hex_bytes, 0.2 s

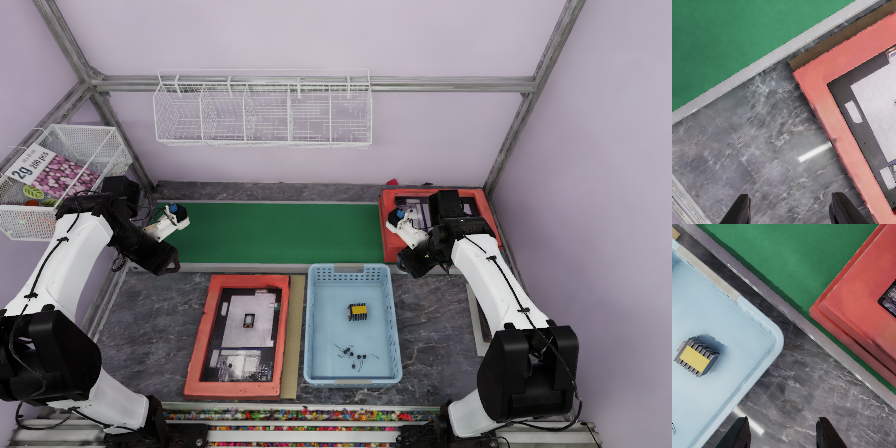R 174 704 457, -29 89 34, 76 0 64, 35. L -381 688 439, 13 97 20, 86 -1 -51, 47. Camera 873, 1 78 63, 100 -1 0

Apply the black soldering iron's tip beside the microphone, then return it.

5FA9556CD74C83C91D9CC8008008008008008007CA
